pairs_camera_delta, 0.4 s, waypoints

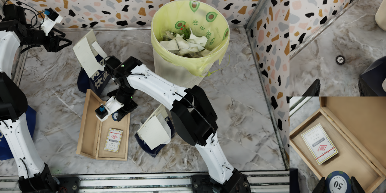R -110 72 798, -36 70 61, -71 -63 30, 38. L -325 -238 862, 67 -15 73, 62 66 -43, 56. Camera 843, -1 -42 -91

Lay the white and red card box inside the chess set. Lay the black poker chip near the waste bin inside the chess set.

R: position x=+0 y=+4 z=+11 rotation rx=+0.4 ry=+0.5 rz=-1.5 grip=-4 | L: position x=+24 y=+5 z=+50 rotation rx=+4.2 ry=+3.2 rz=+6.5 grip=-1
